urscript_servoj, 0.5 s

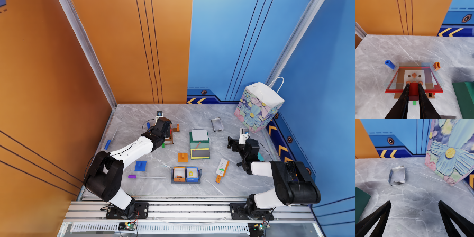R joints 1 86 20 42 2 0, 376 -307 95, 92 -3 -40, -3 -100 1, 92. L joints -29 90 58 -9 -25 -20, 409 157 163, 80 4 -60, 5 -100 -1, 16. Camera -124 54 879, 64 1 -76, 1 -100 0
servoj([0.0140, 1.5013, 0.3440, 0.7401, 0.0312, 0.0044]) # right
rq_move(0) # right
servoj([-0.5122, 1.5750, 1.0124, -0.1545, -0.4293, -0.3503]) # left
rq_move(210) # left

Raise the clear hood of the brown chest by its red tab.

servoj([-0.4083, 1.8271, 1.5464, -0.6319, -0.2821, -0.3479]) # left
rq_move(219) # left
